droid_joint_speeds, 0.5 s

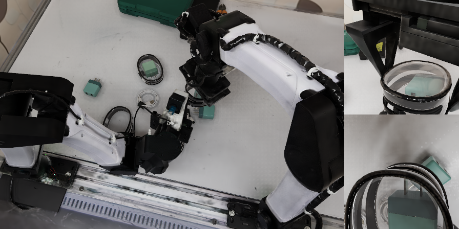R joints 39 103 82 -62 -1 81, 271 -74 108, 10 9 -99, -66 -74 -13, 76. L joints -79 111 38 53 -66 -15, 224 -39 110, 97 -20 -13, -20 -98 -4, 8. Camera -85 -81 698, 42 10 -90, 22 -98 0

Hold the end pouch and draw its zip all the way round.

[0.14, 0.23, 0.31, -0.32, 0.24, 0.69, 0.29, -0.04, 0.06, 0.29, -0.66, -0.28, -0.45, 0.97]
